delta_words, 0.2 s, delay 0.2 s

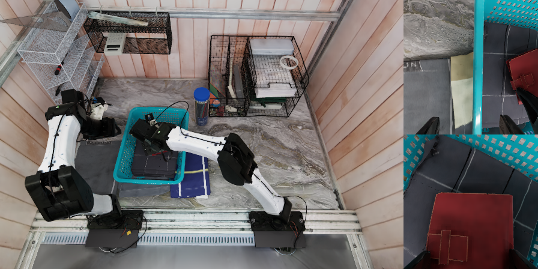R -174 817 474, -18 85 50, 93 -2 38, 73. L -339 732 468, 25 90 35, 96 -27 0, 55. Camera 909, 1 85 53, 100 -1 0

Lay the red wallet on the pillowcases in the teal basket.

R left 6 down 22 away 10 tipaway 2 cw 1 tipleft 2 close 41 L right 0 tipaway 0 open 1
